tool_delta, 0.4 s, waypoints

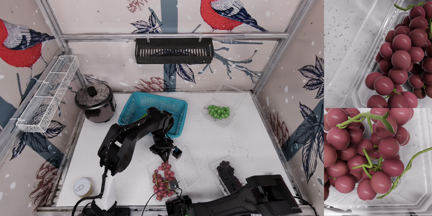R 50 838 176, -18 79 58, 95 0 30, 48. L 11 811 348, 23 86 -45, -71 -17 -69, 8. Camera 885, -1 77 64, 100 1 0

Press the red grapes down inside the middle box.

R500500500500500500501 L502503501499500500501
